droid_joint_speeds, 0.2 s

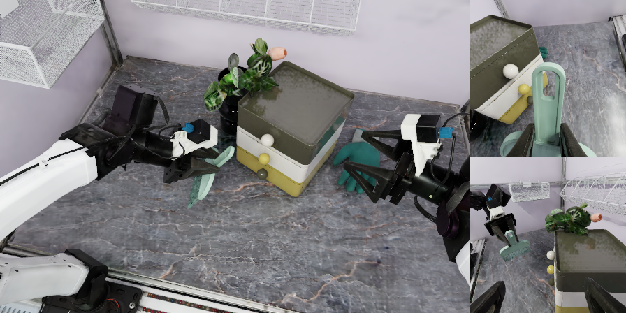R joints -3 60 42 4 -72 -11, 275 -166 294, 37 93 -6, 93 -37 -5, 79. L joints -17 66 48 -25 46 45, 255 99 209, 27 -84 -47, -96 -22 -17, 23. Camera -114 -21 765, 57 12 -81, 21 -98 1

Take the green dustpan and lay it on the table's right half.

[0.69, 0.10, -0.16, 0.66, -0.04, 0.32, 0.12, 0.02, 0.10, -0.40, 1.60, 0.63, -1.18, 1.00]
